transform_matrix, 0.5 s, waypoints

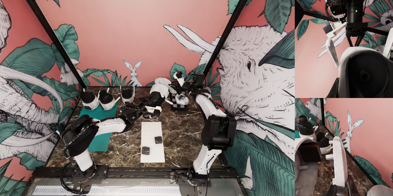R 514 -174 271, 53 80 -27, 85 -50 16, 16. L 386 -57 276, 72 -67 21, -1 -31 -95, 17. Camera -56 -34 795, 64 3 -77, 6 -100 1
right matrix: 0.010 0.849 0.529 0.514 0.314 -0.505 0.804 -0.174 0.950 0.158 -0.271 0.271; gripper: 0.016
left matrix: -0.698 -0.006 0.716 0.386 -0.680 -0.308 -0.665 -0.057 0.224 -0.951 0.211 0.276; gripper: 0.017

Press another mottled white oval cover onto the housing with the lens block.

right matrix: -0.043 0.889 0.456 0.500 0.302 -0.423 0.854 -0.159 0.952 0.175 -0.250 0.272; gripper: 0.000
left matrix: -0.677 0.015 0.736 0.390 -0.703 -0.312 -0.640 -0.053 0.219 -0.950 0.222 0.278; gripper: 0.000
